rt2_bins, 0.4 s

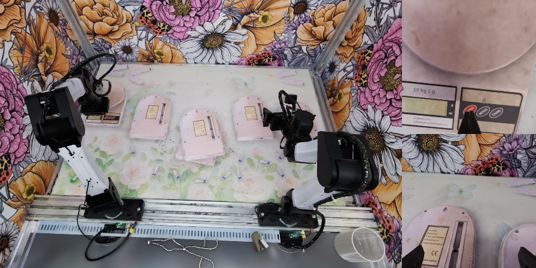R 388 -289 115, 94 19 -30, 18 -98 -5, 93. L 389 435 51, 24 2 -97, 10 -100 0, 0. Camera -167 -12 842, 51 2 -86, 4 -100 0

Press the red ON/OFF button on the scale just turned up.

0 128 128 128 128 128 128 0 128 128 121 128 128 128 255
